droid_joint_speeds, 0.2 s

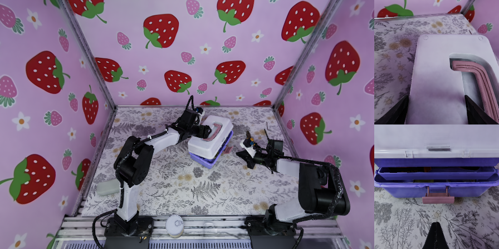R joints -7 86 30 4 -51 -44, 318 -216 86, 50 71 -50, 82 -58 0, 0. L joints -34 115 83 -6 13 -15, 441 -38 142, 51 -61 -61, -53 -78 34, 75. Camera -124 53 877, 63 0 -78, -1 -100 0

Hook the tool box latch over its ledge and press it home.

[0.00, 0.00, 0.00, 0.00, 0.00, 0.00, 1.00, -0.23, 0.03, 0.02, -0.03, -0.44, 0.24, 0.25]
